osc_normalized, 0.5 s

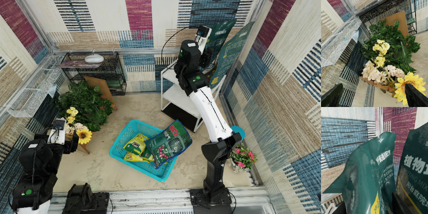R 479 -271 559, 73 -68 6, -67 -74 -6, 55. L 213 351 349, 92 26 -28, 10 -87 -48, 94. Camera -105 -58 893, 62 -1 -78, -3 -100 -1

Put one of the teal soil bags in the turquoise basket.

[-0.069, 0.207, 0.210, -0.182, -0.044, 0.086, 0.68, 0.000, 0.000, 0.000, 0.000, 0.000, 0.000, -1.00]
